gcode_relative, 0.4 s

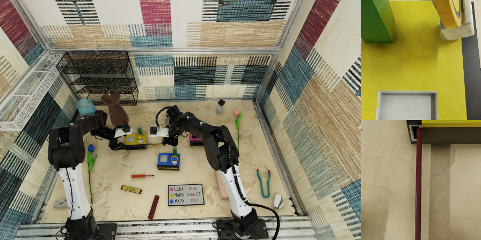R 404 23 48, -1 56 -83, 100 2 1, 3. L 427 222 31, 4 -67 -74, -100 -5 -1, 77. Camera -116 -60 887, 62 -1 -78, -3 -100 -1

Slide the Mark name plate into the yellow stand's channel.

T1 G91 G1 X-1.0 Y0.5 Z0.1 A0.1 B-0.5 C0.6 S0.0
T2 G91 G1 X0.0 Y0.0 Z0.0 A0.0 B0.0 C0.0 S72.2
